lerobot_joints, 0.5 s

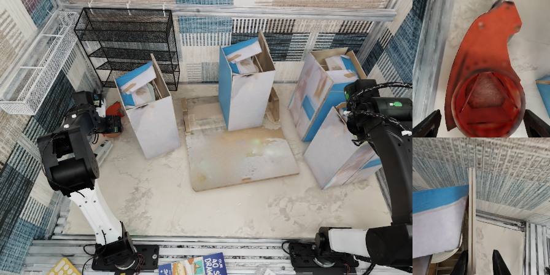R joints -1 74 86 -85 51 68, 224 -443 299, 14 -79 -60, -98 -20 3, 26. L joints 19 113 80 -25 7 11, 469 444 59, 52 6 -85, 10 -99 0, 92. Camera -138 40 861, 56 1 -83, -1 -100 -2
{"right_j1.pos": -1.1, "right_j2.pos": 73.9, "right_j3.pos": 85.6, "right_j4.pos": -85.4, "right_j5.pos": 51.3, "right_j6.pos": 68.3, "right_grip.pos": 28, "left_j1.pos": 19.1, "left_j2.pos": 113.3, "left_j3.pos": 80.2, "left_j4.pos": -25.2, "left_j5.pos": 6.9, "left_j6.pos": 10.9, "left_grip.pos": 99}

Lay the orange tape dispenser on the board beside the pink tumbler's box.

{"right_j1.pos": -4.5, "right_j2.pos": 75.8, "right_j3.pos": 99.2, "right_j4.pos": -80.0, "right_j5.pos": 47.5, "right_j6.pos": 58.4, "right_grip.pos": 28, "left_j1.pos": 18.3, "left_j2.pos": 119.2, "left_j3.pos": 82.7, "left_j4.pos": -21.2, "left_j5.pos": 6.6, "left_j6.pos": 10.1, "left_grip.pos": 100}
